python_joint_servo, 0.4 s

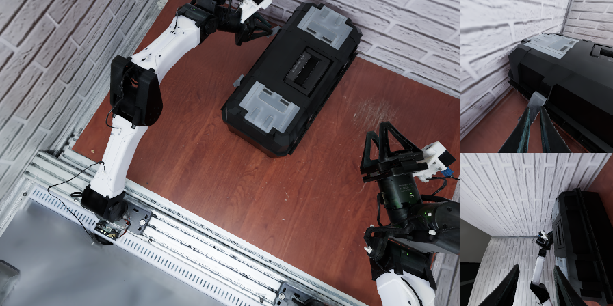R joints 4 75 41 34 -34 90, 402 -191 284, 81 59 -2, -2 -1 -100, 49. L joints -4 152 138 -20 52 26, 644 135 134, 46 -82 -35, -86 -50 5, 14. Camera 143 3 754, 20 10 -97, 44 -90 -1
right.servo_j([0.063, 1.317, 0.712, 0.590, -0.592, 1.566])
right.gripper.move(0.049)
left.servo_j([-0.065, 2.657, 2.405, -0.350, 0.913, 0.460])
left.gripper.move(0.014)

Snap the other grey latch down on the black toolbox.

right.gripper.move(0.050)
left.servo_j([-0.093, 2.665, 2.296, -0.191, 0.854, 0.432])
